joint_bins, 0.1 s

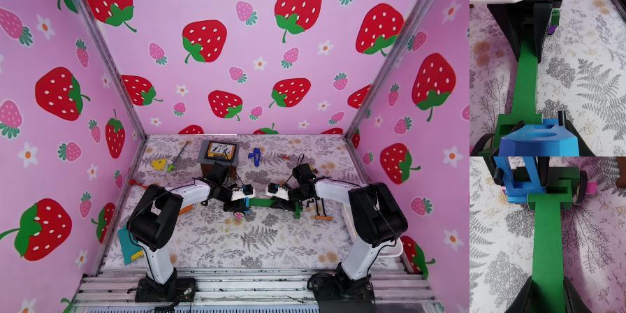R joints 16 103 54 -23 -41 -63, 309 -98 46, 7 71 -70, 100 -9 1, 28. L joints -28 104 59 -17 44 57, 292 18 71, -4 -76 -65, -99 9 -4, 39. Camera -122 61 885, 64 0 -77, -1 -100 -1

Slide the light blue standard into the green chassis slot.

128 128 128 128 128 128 0 128 128 128 128 128 128 0
